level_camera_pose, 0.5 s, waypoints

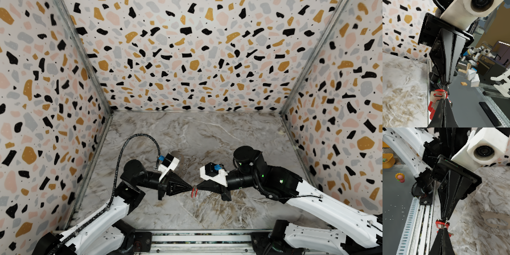R 41 584 237, -90 44 -2, -2 1 100, 2. L -1 601 241, 97 -4 -22, -22 -41 -88, 2. Camera 875, 1 76 64, 100 -2 0
R510646309410544498498501600002 L500650310597496478478459412002

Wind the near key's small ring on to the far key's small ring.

R510641309400499502502497600000 L499643311597494475475465410000
